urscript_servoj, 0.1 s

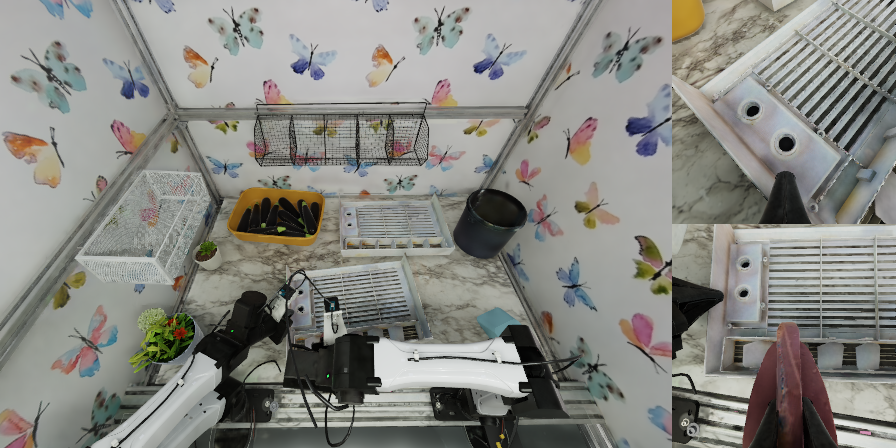R joints 86 101 88 -68 30 75, 107 47 163, 51 11 -86, 15 -99 -3, 17. L joints -24 45 16 -15 11 11, 213 175 71, 56 -46 -69, -63 -77 0, 0. Camera -53 42 802, 63 0 -77, -1 -100 0
servoj([1.5071, 1.7670, 1.5325, -1.1835, 0.5274, 1.3154]) # right
rq_move(210) # right
servoj([-0.4148, 0.7930, 0.2808, -0.2649, 0.1915, 0.1849]) # left
rq_move(255) # left

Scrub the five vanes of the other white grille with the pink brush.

servoj([1.5025, 1.7607, 1.5027, -1.1536, 0.5180, 1.3117]) # right
rq_move(255) # right
servoj([-0.4163, 0.7963, 0.2800, -0.2913, 0.1817, 0.1827]) # left
